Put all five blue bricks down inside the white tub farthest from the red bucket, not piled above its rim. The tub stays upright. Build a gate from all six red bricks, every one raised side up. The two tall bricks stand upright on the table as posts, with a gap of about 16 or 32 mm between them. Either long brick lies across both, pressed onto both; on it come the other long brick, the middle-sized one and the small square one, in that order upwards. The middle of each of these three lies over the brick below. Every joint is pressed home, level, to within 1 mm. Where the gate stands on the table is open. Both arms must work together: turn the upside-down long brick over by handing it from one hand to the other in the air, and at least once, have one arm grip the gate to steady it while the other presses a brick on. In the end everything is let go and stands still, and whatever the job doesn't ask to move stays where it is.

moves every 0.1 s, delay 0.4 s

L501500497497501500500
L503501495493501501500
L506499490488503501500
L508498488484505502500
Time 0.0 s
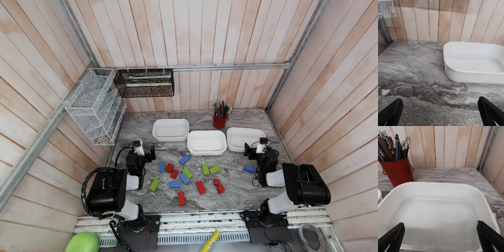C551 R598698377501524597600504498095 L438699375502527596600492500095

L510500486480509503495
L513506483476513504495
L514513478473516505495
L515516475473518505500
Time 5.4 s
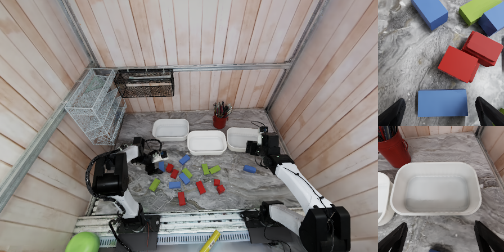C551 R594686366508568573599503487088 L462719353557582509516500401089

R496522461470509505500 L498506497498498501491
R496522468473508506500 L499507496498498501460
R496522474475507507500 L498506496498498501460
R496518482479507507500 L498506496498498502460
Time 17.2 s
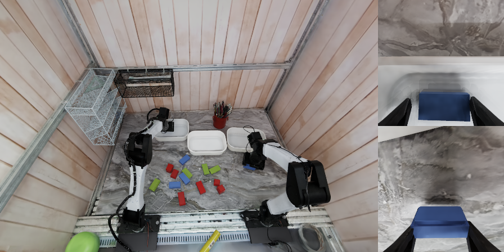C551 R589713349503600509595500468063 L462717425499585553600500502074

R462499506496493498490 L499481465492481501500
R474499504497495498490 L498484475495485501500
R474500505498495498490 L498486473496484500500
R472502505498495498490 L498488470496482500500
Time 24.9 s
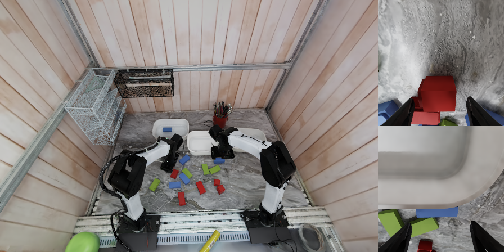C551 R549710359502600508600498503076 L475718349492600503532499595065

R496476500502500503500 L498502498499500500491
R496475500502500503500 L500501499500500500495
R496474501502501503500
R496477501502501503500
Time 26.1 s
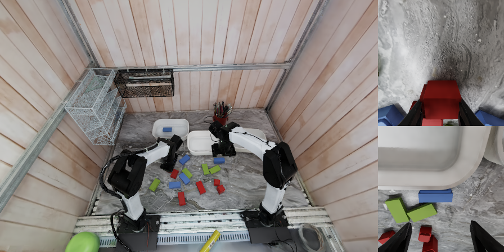C551 R550703358503600505600496503076 L473719348492600503532500595042

R496486502503501503500
R497491501
R498497499
R499501498
R499502498
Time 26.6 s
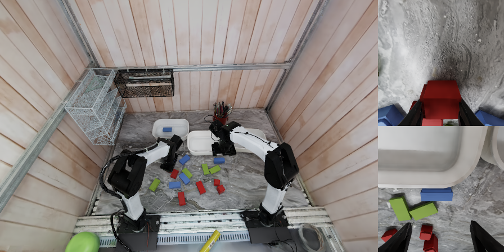C551 R549700359502600507600498503076 L473719348492600503532500595042

hold
hold
hold
hold
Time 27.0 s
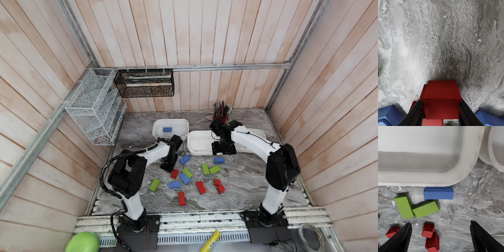C551 R549698359501600508600499503076 L473719348492600503532500595042

L500494500
L500489500
L501476499500503500490
L503463499500506500490
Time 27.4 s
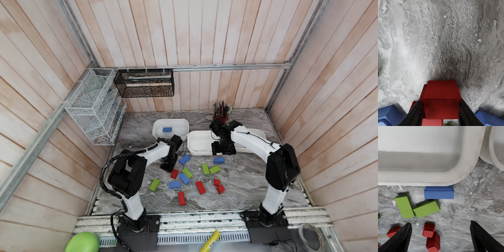C551 R548698359500600508600499503076 L473719348492600503532500595042

L514458492501511499490
L524459484502516499490
L524468479501515499490
L528477475500517500490
L529482476501516500490
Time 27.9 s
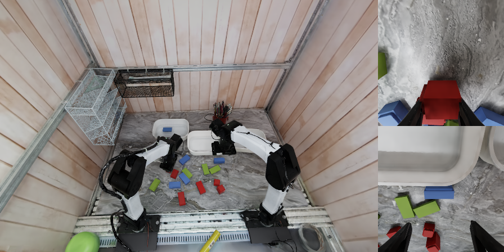C551 R548698359500600508600499503076 L473716348491600501534502594042

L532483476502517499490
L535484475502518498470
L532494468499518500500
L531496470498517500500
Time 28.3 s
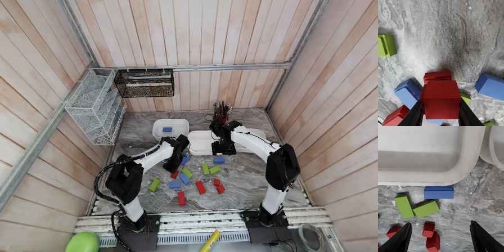C551 R548698358501600508600499503076 L481709341491600502549503587036

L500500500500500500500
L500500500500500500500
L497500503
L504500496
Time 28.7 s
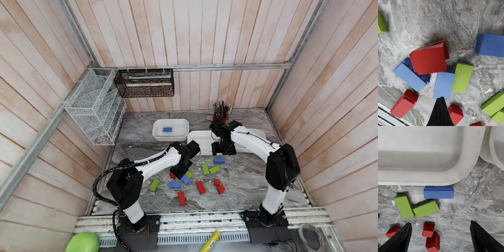C551 R549698358501600508600499503076 L492706334493600506565500576000

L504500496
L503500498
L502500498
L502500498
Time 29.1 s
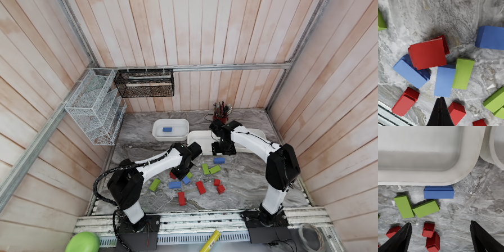C551 R549698358501600508600499503076 L493706333493600506566500575000

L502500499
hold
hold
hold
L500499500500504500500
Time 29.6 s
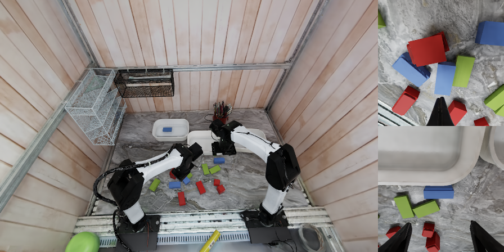C551 R549698358501600508600499503076 L493706333493600506567500575000

L498498501500507500500
L496497502500514500500
L493495503500520500500
L492493504500524499514
L491490505501527498513
L490487506501528497524
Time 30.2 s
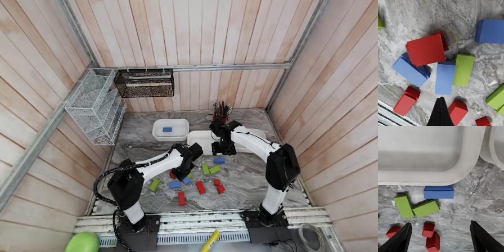C551 R549698358501600508600499503076 L494706332493600506570500572000

L491486506501529497515
L492487506501530497524
L492488505500530498516
L491489504500530498520
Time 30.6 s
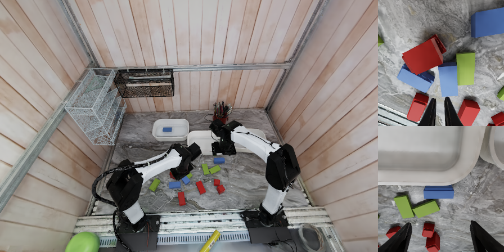C551 R549698358501600508600499503076 L491706333493600506584503554016

L491488504500530497513
L490488504500530497507
L491488504500530497500
L491489503500531498500
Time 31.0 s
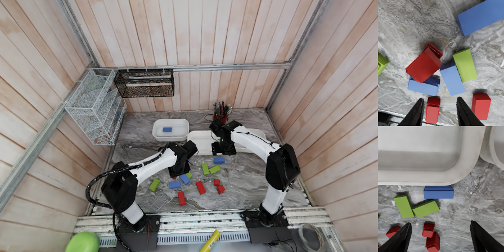C551 R549698358501600508600499503076 L489704334495600507596502529045

L491490502500531498500
L491491502500530498500
L491492503501529497500
L493493503501522497500
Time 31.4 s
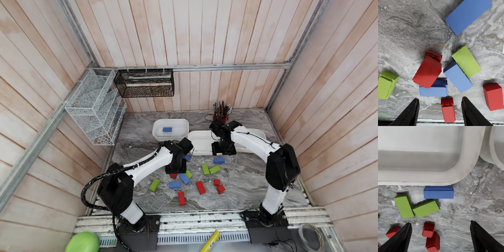C551 R549698358501600508600499503076 L486702336498600507600502501054

L495495503501522497500
L497497503501523497500
L498498503501521497500
L499499503501518496500
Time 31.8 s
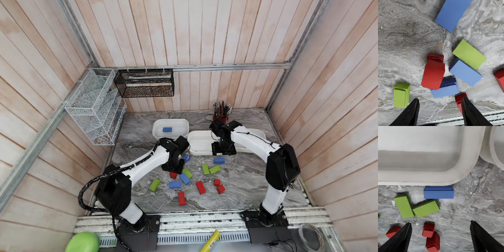C551 R549698358501600508600499503076 L483702337500600506596502474054

L501497503502512496500
L502496503502507496500
L503494504503503496500
L503494504503501496500
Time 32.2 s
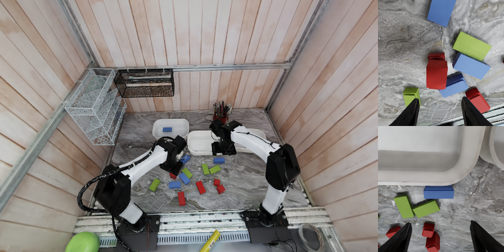C551 R549698358501600508600499503076 L481703337500600504589502454054

L503494504503500496500
L503494503502500496500
L502494503502500496500
L501495502501499497500
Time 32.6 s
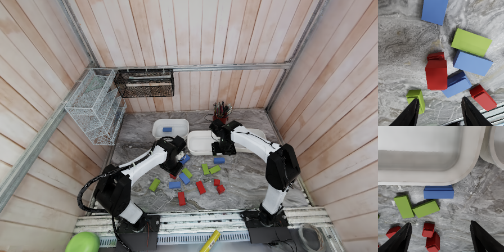C551 R549698358501600508600499503077 L480703337500600504585502447054

L501497502
hold
hold
hold
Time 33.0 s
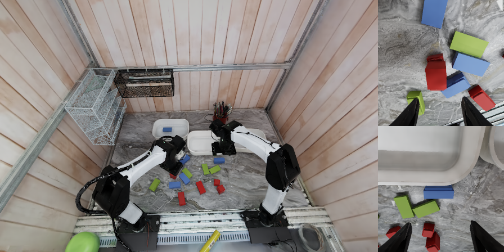C551 R549698358501600508600499503077 L481702337502600505585501447054

hold
L500505503
L500511505
L500518506500499500500
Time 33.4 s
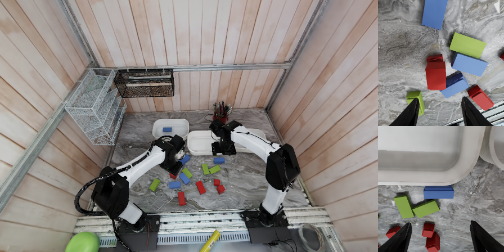C551 R549698358501600508600499503077 L481702337504600506585500447054

L499523505
L499522503499499501500
L500520503
L501517502
L500516502
L500516501
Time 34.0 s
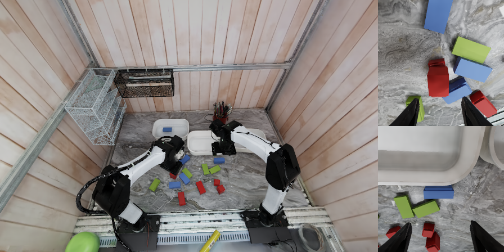C551 R549698358501600508600499503077 L481705339505600507586500449054

L500516501
L499515500
L499514499
L499512499
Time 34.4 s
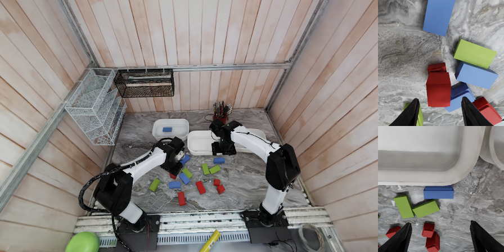C551 R549698358501600508600499503077 L481708340505600508586499449054

L499510499498500502493
L498509498498500502493
L498509498498500502500
L498508498
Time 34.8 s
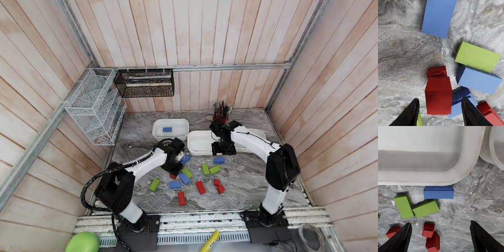C551 R549698358501600508600499503077 L481711340505600508586499449054

L498508497498500502500
L498507497
L498504498499500501492
L499501499500500501492
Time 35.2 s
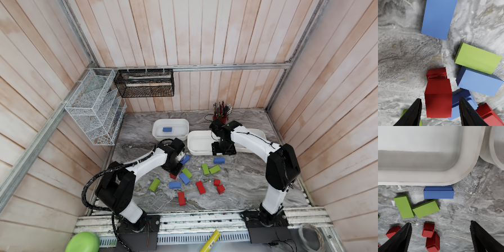C551 R549698358501600508600499503077 L482711341505600508586499449048

L500500500500500500495
hold
hold
hold
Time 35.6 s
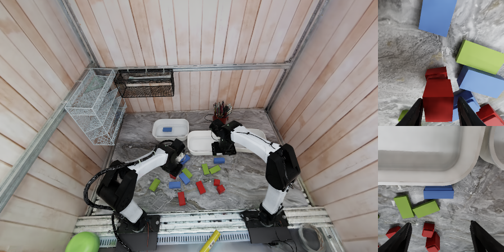C551 R549698358501600508600499503077 L481713340504600506586500449043

L500500500500500500460
L500500500500500500460
L500500500500500500470
L500500500500500500470
L500500500500500500470
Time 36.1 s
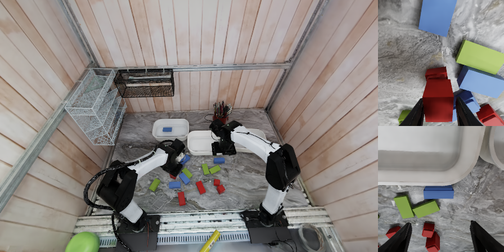C551 R549698358501600508600499503077 L481713340504600506586500449035

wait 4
L500495499
L500490500
L501479499500504500490
L502467500500507500490
L513461495501513499490
L523461488502518498490
L531470477501523499490
L536478471500526499490
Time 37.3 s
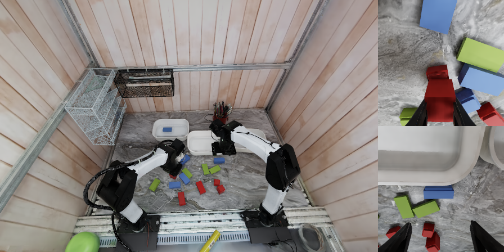C551 R549698358501600508600499503077 L480712339503600505586500448031

L526484479500519499490
L527488481501518498490
L530491481501520498490
L526491486501516498490
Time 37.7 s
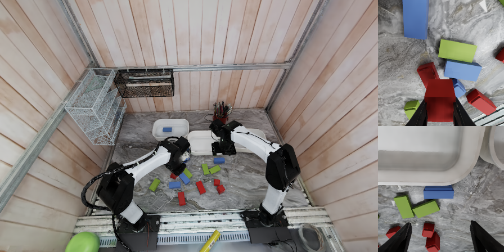C551 R549698358501600508600499503077 L488704336504600505575501434031

L531493483501519498490
L533496482501520498490
L527496486501516499490
L532497483501519498490
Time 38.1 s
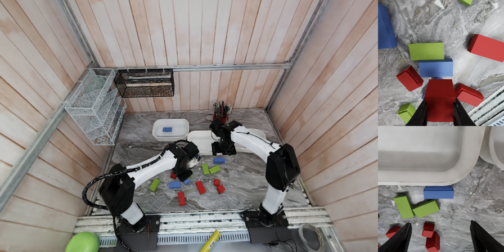C551 R549698358501600508600499503077 L496703329505600504560500420031

L534497482501520498490
L529496486501517498490
L533497483501519497490
L535497482501520497490
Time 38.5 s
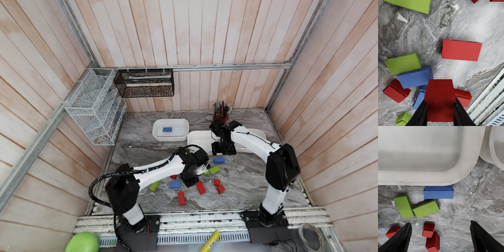C551 R549698358501600508600499503077 L504704323505600502544500410031

L531496486501517497490
L535499483501519497490
L536501481500521497490
L531500485500517497490
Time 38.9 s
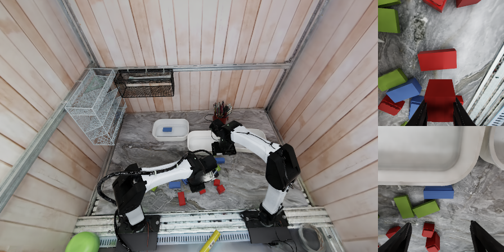C551 R549698358501600508600499503077 L512705317504600501527500404031

L532503482500519497490
L530504483500519496490
L527502487500516496490
L524506488500515496490
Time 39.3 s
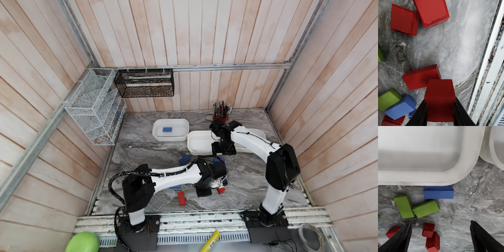C551 R549698358501600508600499503077 L520707313504600500512500401031

L521507491500513496490
L519507493500512497490
L516507494500510497490
L514506496500508496490
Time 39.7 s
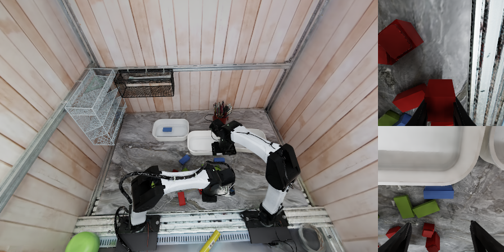C551 R549698358501600508600499503077 L527711307504600499492499400031

L512504497500507496490
L509505497499505497490
L506508496499504498490
L503507496499503499490
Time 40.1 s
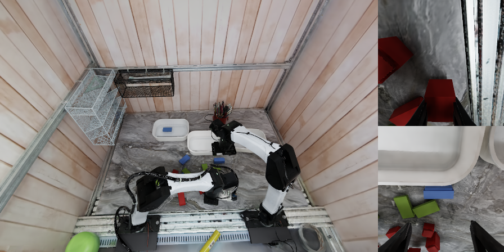C551 R549698358501600508600499503077 L530715305504600498483499401031

L502507496
L503506496
L503506496
L502506496
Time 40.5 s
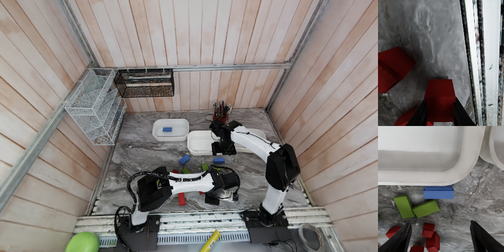C551 R549698358501600508600499503077 L532716306506600499480500402031

L502504496
L502502496
L502502496
L501501496
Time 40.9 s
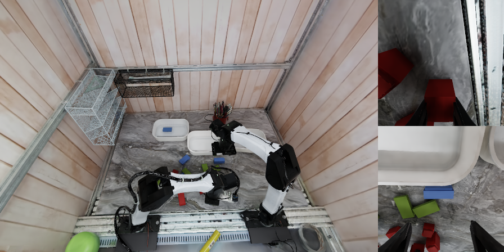C551 R549698358501600508600499503077 L532718306507600499479500402031

L501501495
L501501496
L501501496
L500501498
hold
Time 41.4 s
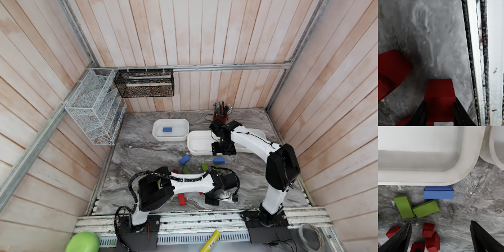C551 R549698358501600508600499503077 L532719306507600499479501402031

hold
hold
L500500500500500500515
L500500500500500500515
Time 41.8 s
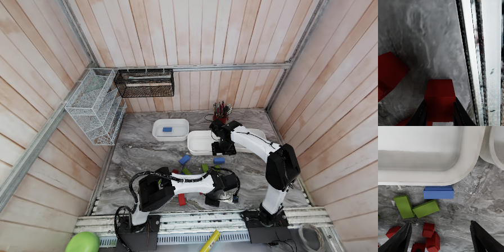C551 R549698358501600508600499503077 L533719305507600498478500403031

L500500500500500500513
hold
hold
hold
hold
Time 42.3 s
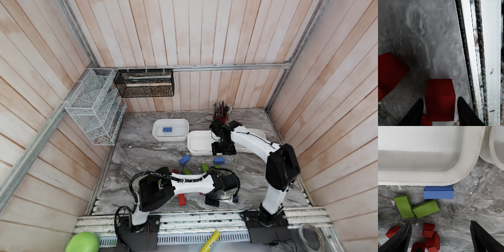C551 R549698358501600508600499503077 L533719305507600498477499403044

hold
L499494500
L499489500
L498477501500497500500
L498464502500494499500
L491455508501489498500
L483450515501484497500
L480455515501484497500
L473462521501481498500
L468471523501479499500
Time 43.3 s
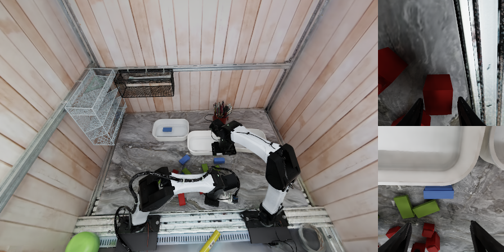C551 R549698358501600508600499503077 L531717304504600497479498402044

L465476522501480499500
R498500497499497500500 L461479523501479500500
R496501493498494500500 L461480524501479500500
R495501491498493500500 L463482523501480500500
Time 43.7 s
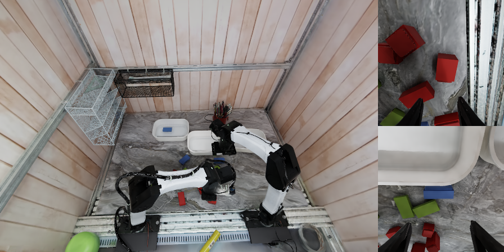C551 R549698358501600508600499503077 L526706308507600498492499400044

R493503484497489500492 L462483523502479500513
R492504478495486500492 L460483523502479499513
R492503476495484500495 L462484522502480499508
R490500475495482501494 L461484524502480500514
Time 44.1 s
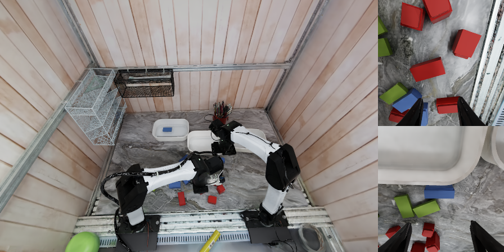C551 R548698358501600508600499505077 L515702316507600499511499401044

R490498473495481501494 L461484524502479500514
R491497472494482501500 L462486522502480500507
R491496471494481501494 L460486521502480500513
R491496470494480501494 L459485521502480500513
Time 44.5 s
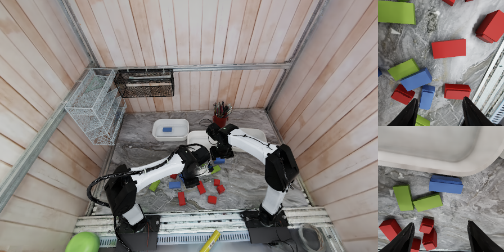C551 R545701353502600504598497517068 L504699323507600501530498405060

R493496470494481500500 L462486520502481501507
R491497467494480500500 L461488520501481501500
R491497465493478499500 L461489520501481501500
R494497471494482499500 L469489516502485500500
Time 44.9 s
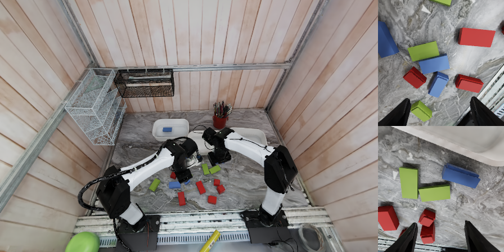C551 R542702346503600500594497535060 L493696330507600502548498412079

R494497469494481499500 L473489514503486500500
R493499467493479498500 L475489514503487500500
R491500461492475496500 L475492514503487500500
R490501459492473495500 L475495514503487500500
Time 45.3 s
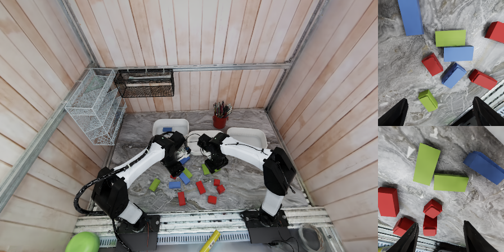C551 R538703338506600496584497554059 L481695337506600502564498423083

R492504459492474494500 L483498510503490500500
R493507460492474493500 L488501506503492500500
R495509463492475492500 L493500504503494500500
R497509467493478492500 L495497504503495500500
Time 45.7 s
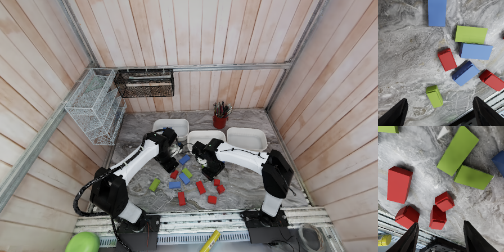C551 R534704329509599494570498571059 L474695341505600503573498431083

R500506477494484493500 L496494505503495500500
R502504481495487494500 L496494504503496500500
R502503485496489495500 L495494504503496500500
R502503485497489495500 L495494504503496500500
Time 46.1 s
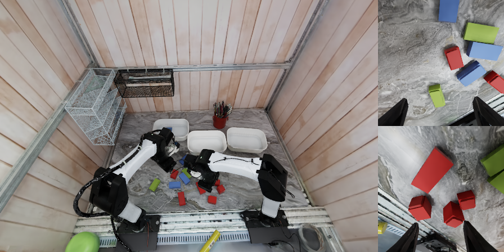C551 R529706317516598493548498588059 L471697342505600502576498435083

R503502489497492496500 L496494504503497500500
R504503491498493496500 L498494503503498500500
R505503493498493496500 L499495502
R505505492498492495500 L499497501
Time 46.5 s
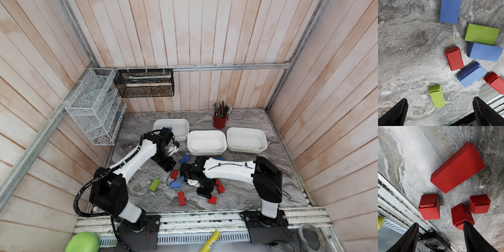C551 R528708311521598493536499593059 L471697342505600503577498436083

R505506492497493495500
R506507493497494495500
R507507495498494496500
R507505496498495497500
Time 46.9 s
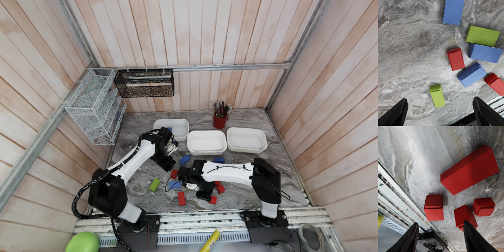C551 R527709309523597494529499596059 L470696343506600505578499438083

R506504496498497497500
R505502497498498498500
R505501497498498498500
R505501497498498497500
